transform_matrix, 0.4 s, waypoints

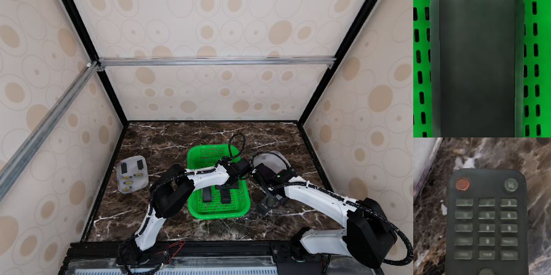R 228 -264 97, 38 -43 -82, -75 -66 0, 72. L 292 -41 39, 36 -3 -93, 0 -100 3, 61. Camera -129 65 881, 65 -1 -76, -1 -100 1
right matrix: 0.539 -0.753 0.376 0.228 -0.619 -0.658 -0.430 -0.264 0.571 -0.001 -0.821 0.097; gripper: 0.072
left matrix: 0.931 -0.005 0.364 0.292 0.008 -0.999 -0.034 -0.041 0.364 0.034 -0.931 0.039; gripper: 0.061

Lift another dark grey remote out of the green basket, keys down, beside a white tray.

right matrix: 0.517 -0.770 0.373 0.217 -0.632 -0.638 -0.440 -0.258 0.577 -0.008 -0.817 0.122
left matrix: 0.940 -0.004 0.342 0.287 -0.004 -1.000 0.000 -0.036 0.342 -0.001 -0.940 0.020
